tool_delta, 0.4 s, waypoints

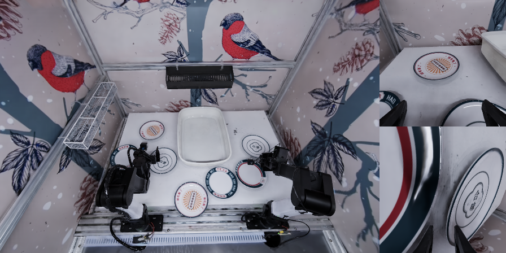R 436 866 462, -2 77 64, -1 -64 77, 27. L -245 784 487, -3 19 98, 100 4 2, 93. Camera 889, 0 77 64, 100 1 0

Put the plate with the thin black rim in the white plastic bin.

R501510512496499500492 L500500500
